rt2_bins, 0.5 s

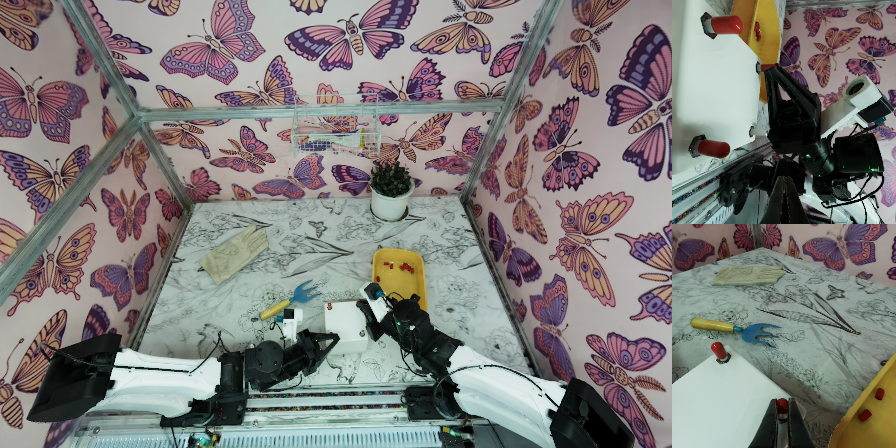R 215 -102 131, 68 62 -39, 68 -74 0, 8. L 113 -27 169, 48 -85 -22, 11 -20 97, 0. Camera -134 -38 874, 65 0 -76, -2 -100 -2

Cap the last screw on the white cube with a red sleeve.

0 127 128 133 130 125 129 201 128 128 128 128 128 128 255
